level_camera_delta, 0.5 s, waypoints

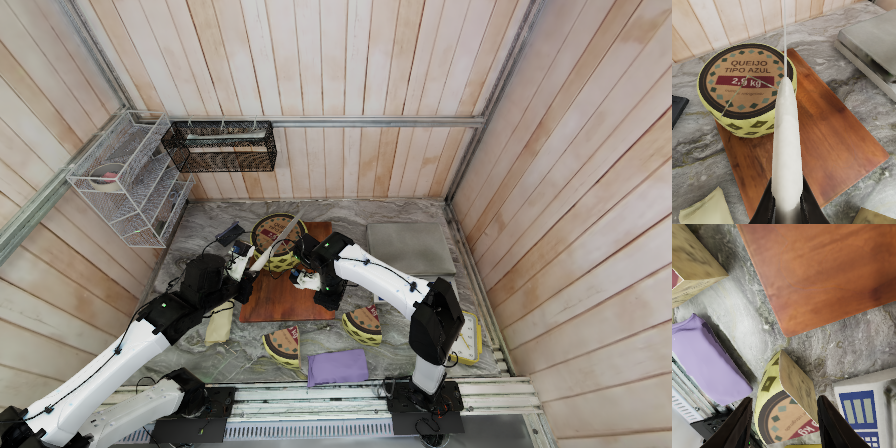R -10 738 332, 0 100 1, 31 -1 95, 44. L -224 676 381, 37 58 72, 89 0 -46, 16. Camera 890, 0 77 63, 100 0 0

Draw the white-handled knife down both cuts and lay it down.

R517529488490502474499 L500500500500500500484
